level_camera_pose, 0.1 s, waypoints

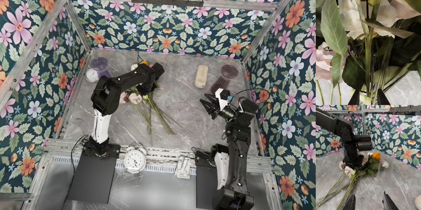R 225 668 384, -73 11 67, 68 1 74, 36. L -66 873 545, -15 97 19, 81 1 58, 24. Camera 946, 1 89 46, 100 -1 0
R556667346427511567568501574036 L483718386485597519581501558024

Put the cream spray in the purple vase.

R556667346427511568568501573034 L483725387484596521582501557024
